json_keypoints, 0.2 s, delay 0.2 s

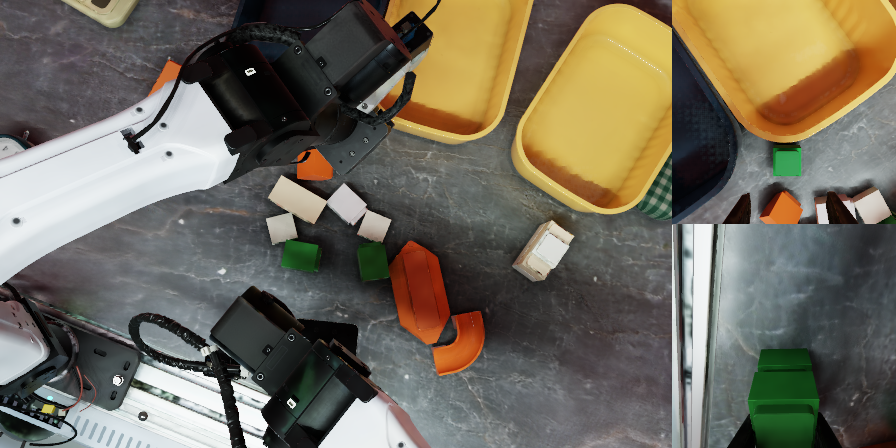R 102 5 44, 2 1 -100, 96 27 2, 31. L 365 66 115, 40 -23 -89, -47 -88 1, 46. Camera 154 22 743, 14 4 -99, 36 -93 2
{"right": {"points": [99.2, 4.1, 164.0, 77.6, -1.9, 43.4, 126.4, 11.9, 44.7]}, "left": {"points": [316.8, 93.4, 221.4, 349.0, 37.1, 115.2, 380.4, 95.3, 114.4]}}

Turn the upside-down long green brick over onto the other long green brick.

{"right": {"points": [100.5, 5.9, 149.7, 91.7, -0.9, 29.8, 111.0, 4.5, 29.7]}, "left": {"points": [316.9, 93.3, 221.5, 348.8, 36.9, 115.1, 380.6, 95.5, 114.5]}}
